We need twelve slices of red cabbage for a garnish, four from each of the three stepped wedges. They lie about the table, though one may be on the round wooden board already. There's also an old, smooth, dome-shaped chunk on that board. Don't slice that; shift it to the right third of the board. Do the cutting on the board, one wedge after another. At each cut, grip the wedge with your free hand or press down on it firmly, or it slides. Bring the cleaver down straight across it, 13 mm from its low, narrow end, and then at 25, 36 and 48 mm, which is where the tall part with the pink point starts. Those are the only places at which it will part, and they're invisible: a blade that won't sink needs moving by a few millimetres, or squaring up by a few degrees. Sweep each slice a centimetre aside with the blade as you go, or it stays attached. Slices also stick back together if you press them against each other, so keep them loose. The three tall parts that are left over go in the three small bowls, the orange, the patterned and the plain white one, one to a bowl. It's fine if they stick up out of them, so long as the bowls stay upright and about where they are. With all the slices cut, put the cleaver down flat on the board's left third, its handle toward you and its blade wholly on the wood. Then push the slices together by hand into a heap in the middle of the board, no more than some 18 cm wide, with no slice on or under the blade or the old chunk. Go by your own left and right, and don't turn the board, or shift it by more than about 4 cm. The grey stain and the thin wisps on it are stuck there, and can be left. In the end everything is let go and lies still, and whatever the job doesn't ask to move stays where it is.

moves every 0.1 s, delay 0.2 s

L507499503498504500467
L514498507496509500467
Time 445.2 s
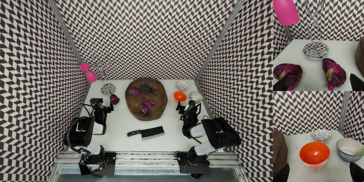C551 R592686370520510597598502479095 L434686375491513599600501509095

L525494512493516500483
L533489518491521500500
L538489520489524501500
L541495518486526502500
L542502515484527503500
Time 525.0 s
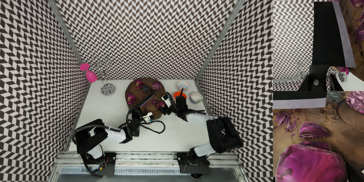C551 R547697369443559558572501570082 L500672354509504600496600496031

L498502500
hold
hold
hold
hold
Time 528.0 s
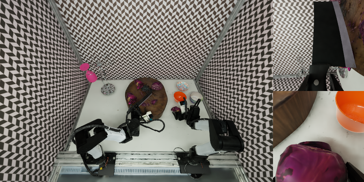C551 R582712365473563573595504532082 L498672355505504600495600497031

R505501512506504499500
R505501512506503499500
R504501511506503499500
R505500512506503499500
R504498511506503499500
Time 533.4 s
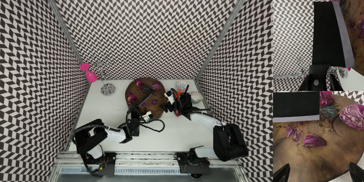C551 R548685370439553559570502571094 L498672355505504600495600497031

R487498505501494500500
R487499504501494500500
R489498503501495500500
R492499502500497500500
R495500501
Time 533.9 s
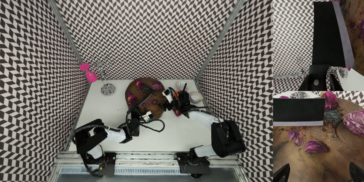C551 R545684372436552557567501574094 L498672355505504600495600497031

R495501501
R496501501
R496501501
R497501500
R498501499
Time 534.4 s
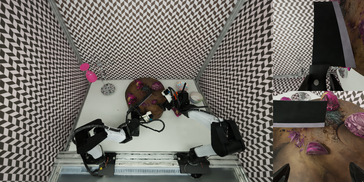C551 R544684372435552556566501575094 L498672355505504600495600497031

R499501499
hold
hold
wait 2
R497506501500500500486
R494511503500500500486
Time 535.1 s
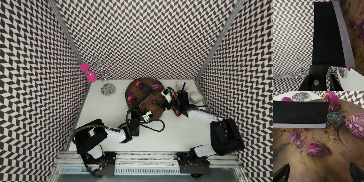C551 R543684373435552555565501576094 L498672355505504600495600497031

R490519507501500500492
R489523510
R493518509
R496516509502503501500
R497514508502503501500
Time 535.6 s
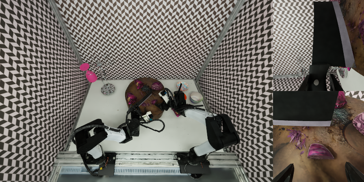C551 R539690374433553553563502578080 L498672355505504600495600497031

R497516507501503501500
R498516505500503500500
R499512504500503500500
R500510503500504500500
R500510503500504500500
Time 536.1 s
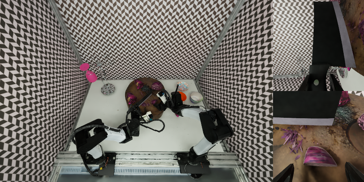C551 R537695377433552553562501578080 L498672355505504600495600497031

R500511503500504500500
R500513504500503500500
R501511503500503500500
R502508502500503500500
R503504501500503501500
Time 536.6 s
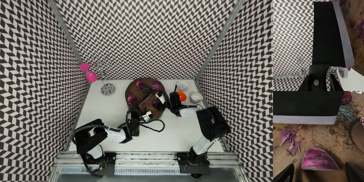C551 R535698378433552553563501578080 L498672355505504600495600497031

R503503501500503501500
R504504500500503500500
R504505499499503500500
R503506499
R502503499
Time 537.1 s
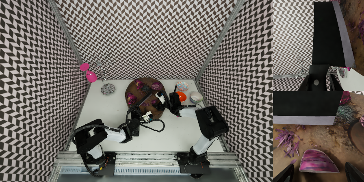C551 R535698378433551554563500577080 L498672355505504600495600497031

R501502500
R501502499
R501502499
hold
hold
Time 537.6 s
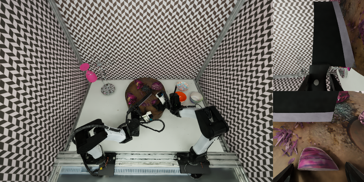C551 R536699378434551555565501576080 L498672355505504600495600497031

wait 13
R501500498500502500500 L503500499
R502498497500505500500 L505500498499501499490
R502499498500505499500 L509499496499502498490
R502500498499504499500 L512499496499502497490
R501501499499503499500 L514498496499503497490
L515496496499502497490
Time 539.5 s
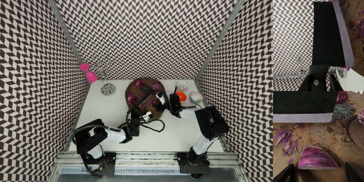C551 R536699378435550557566500575080 L498673355505504600495600496031

L515495497499502497490
L516494497499502496490
L513495498499501497490
L509496499
L507496500
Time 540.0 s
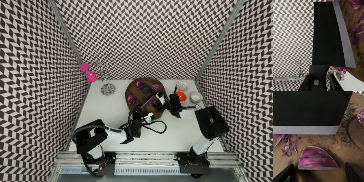C551 R536699378436550558567500574080 L502673353509506599498600494031

L506495500
L506495500
L506494500
L505495500
L502497500
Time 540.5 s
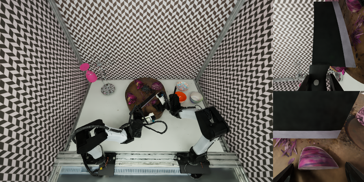C551 R536699378437551559568500573080 L503673353509507599499600493031

hold
hold
hold
hold
hold
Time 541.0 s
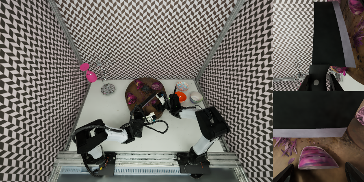C551 R536699378437551558568500573080 L504672353509506599499600494031

hold
R500500500499500500473
R500500500499500500473
R500500500500500500485
R500500501500500500494
R500500501500500500494
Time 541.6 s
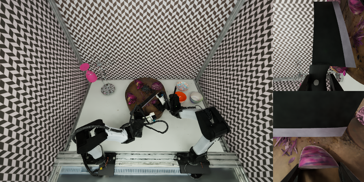C551 R536699378437551558568500573059 L504672353509506599499600494031

R500500501500500500494
R500500501500500500504
hold
R500499501
R500497501
R496497499
R492497498500501500500
R491497497
R489497496501501501500
R488497496
R487497495501501501500
R488498495
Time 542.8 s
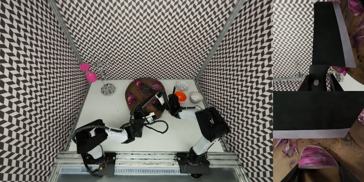C551 R535699378439552559570500572059 L504672353509506599499600494031

R490499496
R493501496
R494501496
R494500497
R494500497
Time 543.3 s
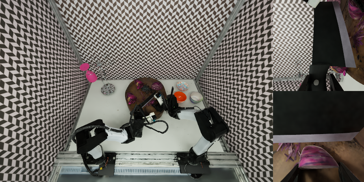C551 R533699377440552560571500571059 L504672353509506599499600494031

R494500497
R495500497
R495500497
R497500498
R498500499
hold
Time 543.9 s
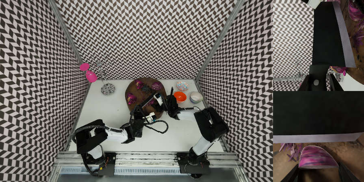C551 R532699376439552560570500571059 L504672353509506599499600494031

hold
L500505500
L500510500
L500517500499501501490
L499521500
L497523499499500501490
L495526498498500501490
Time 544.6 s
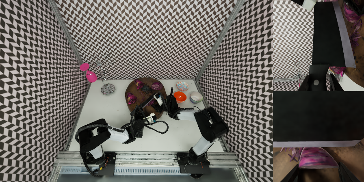C551 R532699376439551560570500571059 L504675353509507599498600493031

L494529498
L494533497497501503490
L494532497496501505490
L494529497496502506490
L493522497496502506490
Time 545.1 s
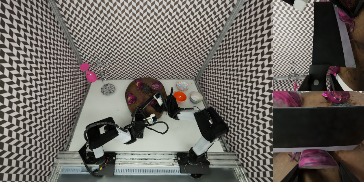C551 R532699376439551560570500571059 L505681354507506600502600494031

L493518497497502506490
L491514499497502506490
L488511502497502506490
L481510509497502506490
L475507515497502505490
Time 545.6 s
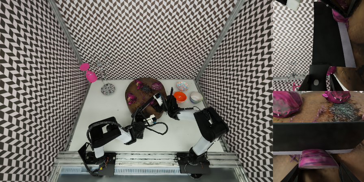C551 R531699376438551560570500572059 L505683354508507599501600493031

L476504513498501505490
L480501507498499505490
L493492495499501505490
L502483488500502503490
L506473485
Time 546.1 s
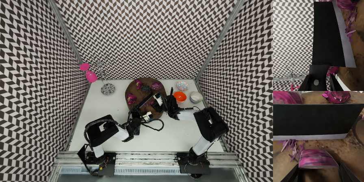C551 R531699376438551560570500572059 L499683359507508599501600492031

L508467484502500500490
L505473488
L501483492501497501490
L498493494500496503490
L496497495499496504490
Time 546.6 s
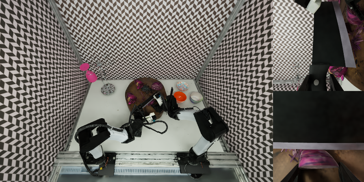C551 R531699376438551560570500572059 L505673354513505599502600494031

L497495495500497502490
L498495496
L498495495
L497495497
L497496498
